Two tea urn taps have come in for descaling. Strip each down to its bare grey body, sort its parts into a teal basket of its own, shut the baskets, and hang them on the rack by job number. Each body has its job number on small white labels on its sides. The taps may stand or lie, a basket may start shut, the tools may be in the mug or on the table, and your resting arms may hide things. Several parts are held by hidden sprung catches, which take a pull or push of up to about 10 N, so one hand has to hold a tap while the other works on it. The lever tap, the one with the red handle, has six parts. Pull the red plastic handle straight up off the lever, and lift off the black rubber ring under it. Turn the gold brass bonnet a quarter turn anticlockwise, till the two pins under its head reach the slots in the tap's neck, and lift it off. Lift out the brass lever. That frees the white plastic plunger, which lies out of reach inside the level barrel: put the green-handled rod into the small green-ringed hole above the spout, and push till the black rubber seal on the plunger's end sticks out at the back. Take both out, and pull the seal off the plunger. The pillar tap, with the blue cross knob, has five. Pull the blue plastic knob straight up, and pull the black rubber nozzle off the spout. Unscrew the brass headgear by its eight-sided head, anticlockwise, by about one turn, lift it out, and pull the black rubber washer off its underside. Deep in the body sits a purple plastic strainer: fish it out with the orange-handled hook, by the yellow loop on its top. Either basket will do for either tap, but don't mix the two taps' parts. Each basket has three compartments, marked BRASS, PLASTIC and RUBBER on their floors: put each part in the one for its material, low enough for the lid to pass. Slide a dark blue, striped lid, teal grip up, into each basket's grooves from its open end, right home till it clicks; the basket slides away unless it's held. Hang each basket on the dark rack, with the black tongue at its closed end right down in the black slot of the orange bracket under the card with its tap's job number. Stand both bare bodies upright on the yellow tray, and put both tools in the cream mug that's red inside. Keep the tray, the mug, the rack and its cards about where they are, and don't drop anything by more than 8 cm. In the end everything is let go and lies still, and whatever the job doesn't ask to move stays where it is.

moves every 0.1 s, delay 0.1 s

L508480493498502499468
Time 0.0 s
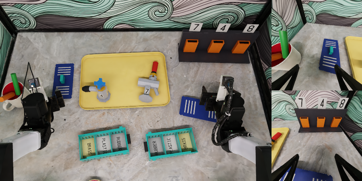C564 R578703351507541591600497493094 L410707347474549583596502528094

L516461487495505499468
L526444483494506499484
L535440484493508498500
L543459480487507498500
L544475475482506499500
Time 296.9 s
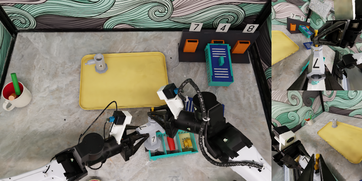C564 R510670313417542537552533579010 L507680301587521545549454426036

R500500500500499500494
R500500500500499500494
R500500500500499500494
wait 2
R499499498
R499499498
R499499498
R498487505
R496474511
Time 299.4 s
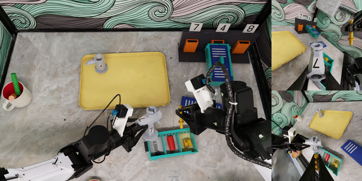C564 R532664311435564541574542553007 L507686311580526554560460430036

R520533492490512493494 L497490542509487502490
R519533493490512493494 L496492542509486503490
R519536494490513493494 L495493544509485504490
R520544493488515492494 L496493553510483505490
R516533495491512493494 L495492542509486503490
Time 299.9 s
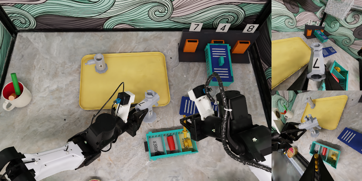C564 R537678308444574538582542539007 L506687326570526567572469437036

R514530498492512493494 L493493542509486503490
R513533500493513493494 L493494544510485504490
R514544498490514492494 L494496553510483505490
R511535497492511493494 L493494542509486503490
R511533500492512493494 L492495541509485504490
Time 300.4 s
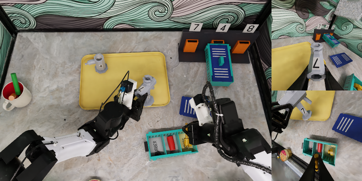C564 R541692306455582534589539523007 L505689341557525578582479447036

R510534501493513493494 L491496543509484504490
R511544499490514492494 L492498552510482505490
R510534499492511493494 L491497541508485504490
R508517501497508495494 L489500540508485504490
R506504503501506497494 L489502541509484505490
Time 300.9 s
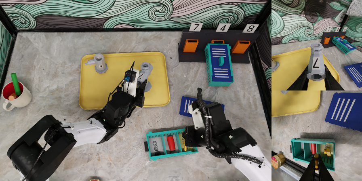C564 R543705305464589528593535510007 L504691355544521587590487458036

R505503501501504497494 L490505549510482505490
R505503499500504497494 L489503537508485504490
R505504498499503497494 L488506533507485504490
R505503497499502497494 L488507530508485504490
R504502498 L491509532508485504490
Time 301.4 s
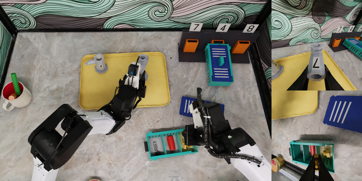C564 R544705306466589531594534507007 L503696368530517594596496471036

R503502497 L489511529507486504490
R502502497 L488505520505489503490
R501501497 L489503514504491502490
R500501498 L490502510503494500490
L492505509503495500490
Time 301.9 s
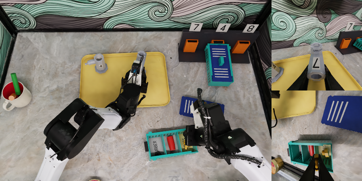C564 R544706306467589531594532506007 L503702374520513597598501480036

L493505508502496500490
L493506508501496501490
L493505508501496500490
L493505508502496500490
L494507507502496500490
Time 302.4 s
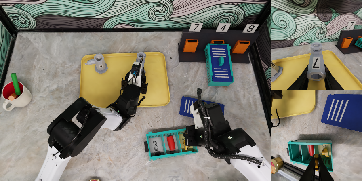C564 R545706306468590530595532506007 L502704374520512597598501480036

L493508507501496500490
L493505507501496501490
L493505507500496501490
L493505506500496502490
L493505506500496502490
